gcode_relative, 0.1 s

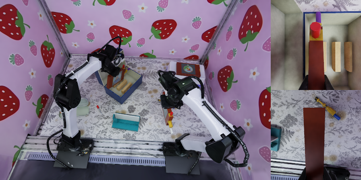R 184 -209 212, 20 1 -98, 15 -99 2, 20. L 439 102 159, 37 -23 -90, -58 -82 -3, 20. Camera -194 -42 911, 56 1 -83, 4 -100 1

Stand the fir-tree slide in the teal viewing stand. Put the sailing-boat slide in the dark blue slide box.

T1 G91 G1 X-1.5 Y9.5 Z1.1 A0.1 B0.0 C4.1 S0.0
T2 G91 G1 X0.1 Y-0.1 Z0.6 A0.0 B-0.3 C0.0 S0.0
